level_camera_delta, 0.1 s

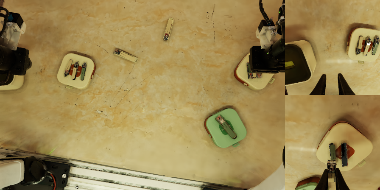R 346 686 209, 1 100 0, 100 -1 -4, 11. L -332 627 204, 3 98 18, 99 0 -16, 19. Camera 767, 0 98 18, 100 0 0

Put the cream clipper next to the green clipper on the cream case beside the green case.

R529503508500493502489 L500500500500500500501
